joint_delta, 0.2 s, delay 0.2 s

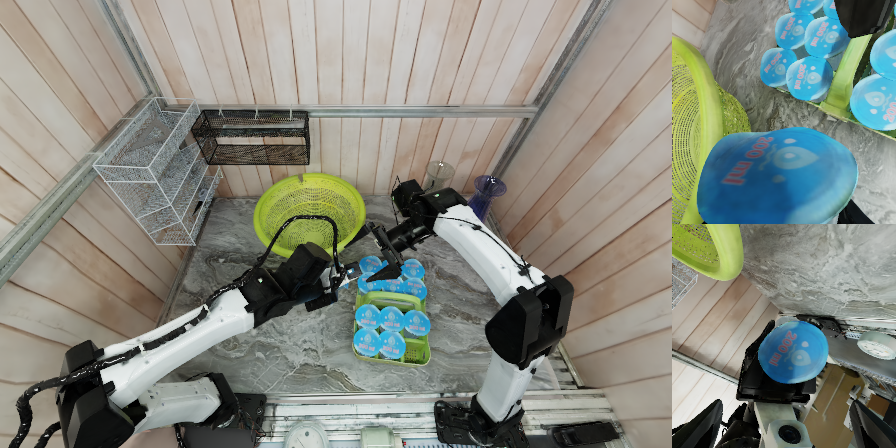R joints 26 110 107 -77 -57 63, 287 -10 252, -29 80 -52, -63 -58 -52, 90. L joints -45 74 60 -35 -6 30, 263 61 189, 52 -40 -75, -84 -37 -39, 51. Camera -51 28 799, 63 4 -77, 6 -100 0

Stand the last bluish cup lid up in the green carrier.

R500500500500499500501 L499486508521497482460
